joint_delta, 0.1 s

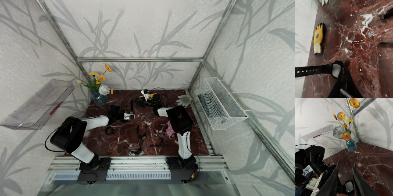R joints 25 121 68 54 -51 25, 429 36 194, 25 97 1, 88 -22 -41, 31. L joints -20 99 45 7 25 70, 354 96 61, 43 -62 -66, -84 0 -54, 4. Camera -53 -58 800, 64 0 -77, 0 -100 0

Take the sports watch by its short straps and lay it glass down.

R500500500500500500501 L497527488559495495496
